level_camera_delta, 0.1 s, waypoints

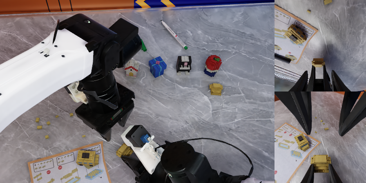R -1 640 250, -68 49 55, 63 -1 78, 26. L -39 590 289, 14 98 -15, 66 2 75, 42. Camera 703, 2 84 54, 100 -2 0

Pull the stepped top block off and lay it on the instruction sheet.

R498477502505500508474 L508500488499497499501
